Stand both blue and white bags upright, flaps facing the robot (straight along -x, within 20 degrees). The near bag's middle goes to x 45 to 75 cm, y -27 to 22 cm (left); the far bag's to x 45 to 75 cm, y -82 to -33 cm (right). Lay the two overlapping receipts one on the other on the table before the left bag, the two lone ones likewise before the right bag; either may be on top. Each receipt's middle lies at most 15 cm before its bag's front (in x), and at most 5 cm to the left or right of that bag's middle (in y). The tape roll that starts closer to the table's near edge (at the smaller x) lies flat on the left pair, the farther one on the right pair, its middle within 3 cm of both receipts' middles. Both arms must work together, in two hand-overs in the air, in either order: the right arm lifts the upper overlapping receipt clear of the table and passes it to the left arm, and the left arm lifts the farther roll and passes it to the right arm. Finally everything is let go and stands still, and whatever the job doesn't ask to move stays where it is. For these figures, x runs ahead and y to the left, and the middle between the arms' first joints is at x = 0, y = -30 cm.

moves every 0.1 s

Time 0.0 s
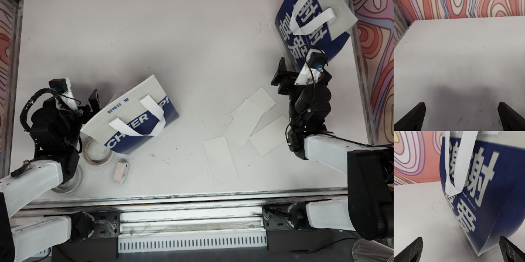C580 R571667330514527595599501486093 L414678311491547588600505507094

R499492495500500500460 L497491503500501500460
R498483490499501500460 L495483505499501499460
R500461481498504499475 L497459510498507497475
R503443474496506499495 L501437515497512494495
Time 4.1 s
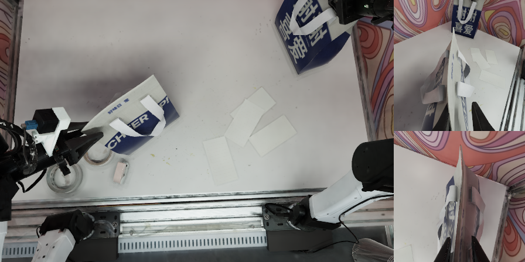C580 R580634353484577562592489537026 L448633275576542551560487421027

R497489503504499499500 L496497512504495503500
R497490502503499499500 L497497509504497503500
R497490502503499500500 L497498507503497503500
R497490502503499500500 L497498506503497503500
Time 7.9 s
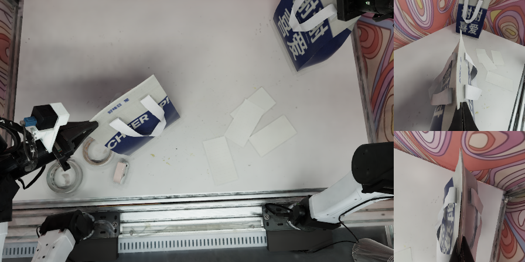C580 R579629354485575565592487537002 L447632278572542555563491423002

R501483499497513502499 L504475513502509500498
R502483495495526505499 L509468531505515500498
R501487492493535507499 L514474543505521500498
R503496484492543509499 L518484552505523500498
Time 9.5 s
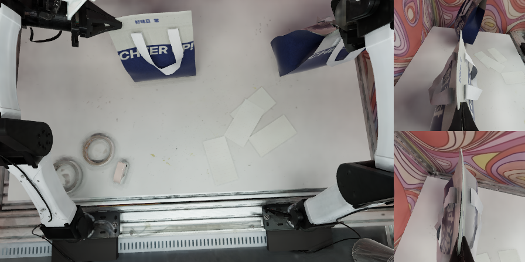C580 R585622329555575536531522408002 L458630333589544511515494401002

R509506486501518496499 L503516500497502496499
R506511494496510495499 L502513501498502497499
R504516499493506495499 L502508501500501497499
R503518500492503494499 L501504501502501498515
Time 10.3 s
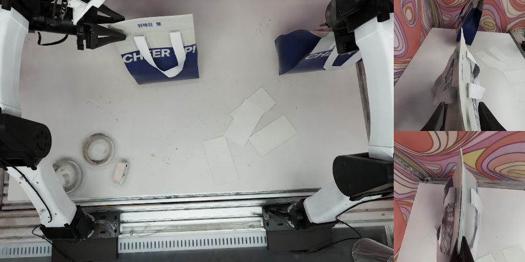C580 R586626328559575530520522405003 L458633334590542511513499401043

R502509502495501495515 L478461502530500502500
R501511509497501495535 L466466501530500503500
R500511515499501495525 L456475500528500503500
R499509518501501496538 L459487491520500502500
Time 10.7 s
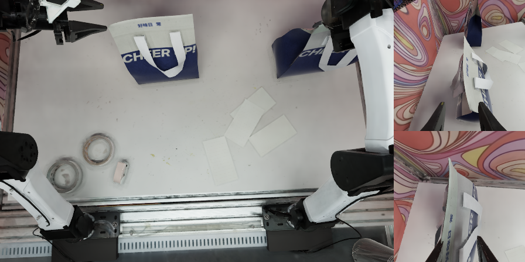C580 R586628330559575529519522404039 L450624334589541522513523404043

R498506520503501496526 L467492480514501501500
R498506521503501496513 L488490464506501499500
R498507521503501497500 L502483453502500497500
R497506521503501497525 L514479447500498496500
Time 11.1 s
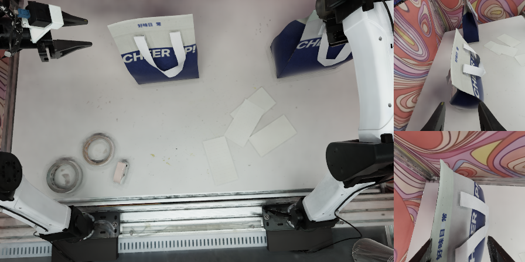C580 R584629337558574533519527406064 L442625326587542526515527405043

R497506520504501497525 L518477449499497495500
R493498517507501497513 L522481452497495495500
R489491514509501498500 L523486456495494494500
R478485509512501498500 L524491458493491493500
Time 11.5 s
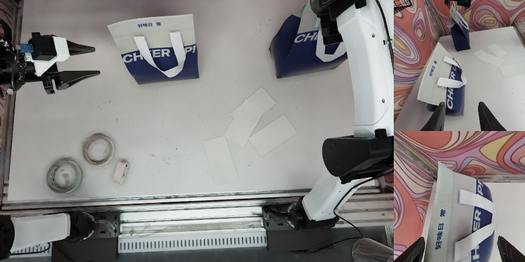C580 R581628342557572539519535408089 L451620306588539528520522405043

R470481505514501499500 L524492461492489493500
R456486497513502499500 L526494464492485492500
R448489490513503499500 L527494469493482491500
R444491482514502498500 L528496475494476489500
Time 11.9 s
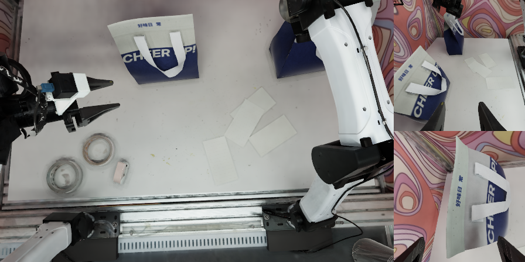C580 R564626343553568550520547414089 L461621289587536533531511406043

R444493478516502498500 L528495481495472487500
R448490466523498499500 L525492487498468484500
R450484459530494500500 L521489492501466482500
R452481446531489500500 L512486501502468484500
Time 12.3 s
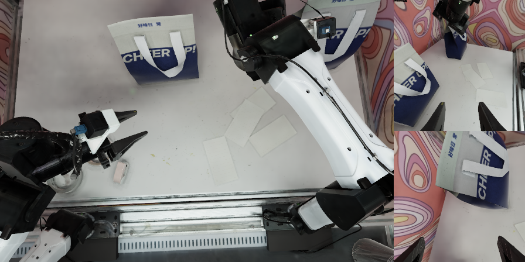C580 R546629331549562562526557422089 L472624277583531546547504412043

R451474443532487500500 L504484508503471485500
R456487439521485498460 L495483517503477489500
R463503436509485494460 L492488518503483493500
R482530440491484490460 L492489516504488495500
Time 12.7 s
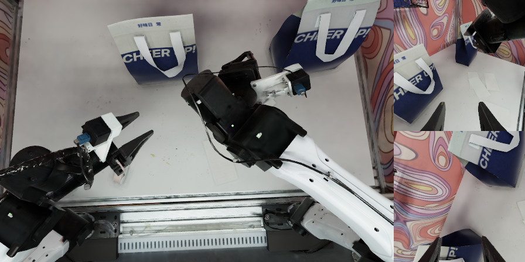C580 R528625309530547583539573444050 L475623276575524561563499422043

R499551444478482486475 L495491510504493496500
R521572455463479484486 L497492507504495497500
R531583464452475485500 L498493505504497498500
R534585473444472489500 L499494504503498498500
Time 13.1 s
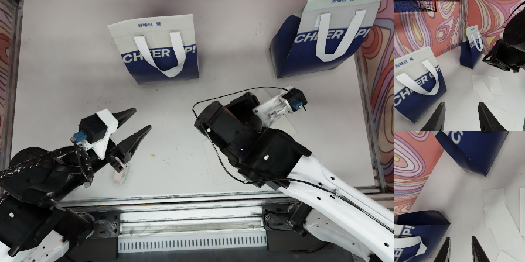C580 R532645295521570569559547434026 L474621279572521566567499426043

R531585477439469494500 L499496502
R521577476438467500500 L500498501
R513573472438466505500
R503553471448470507500
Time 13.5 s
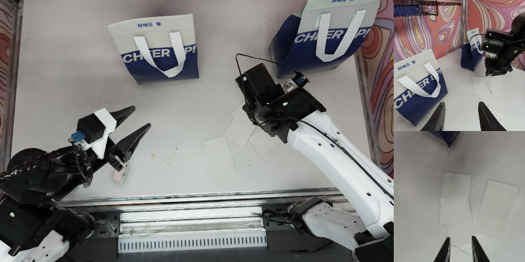C580 R544669293513597522573505432026 L473620279572519567568499427043

R497531474461476510500
R493512478476483508500
R496505482485489504500
R499502485490493501500
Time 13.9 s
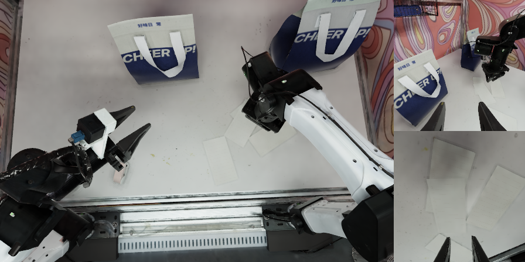C580 R542673289504600502583498444026 L473620279572519567568500427043

R501503488492496500500
R502503489493497499500
R503503490494498498500
R503503492495499498500
